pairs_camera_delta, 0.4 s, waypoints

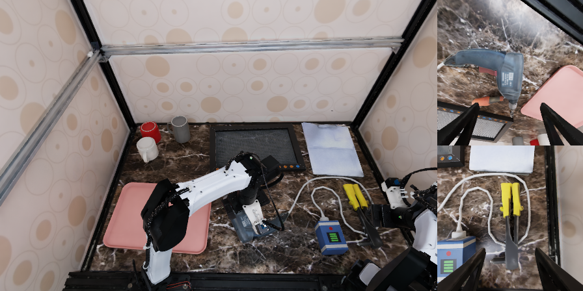R 538 227 786, 2 19 98, 100 1 -2, 80. L 86 217 794, 1 65 76, -91 32 -26, 94. Camera 877, -3 -65 -76

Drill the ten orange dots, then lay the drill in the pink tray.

R: position x=+0 y=+0 z=+0 rotation rx=+0.0 ry=+0.0 rz=+0.0 grip=-1 | L: position x=-3 y=+62 z=+92 rotation rx=+0.2 ry=+1.3 rz=+0.8
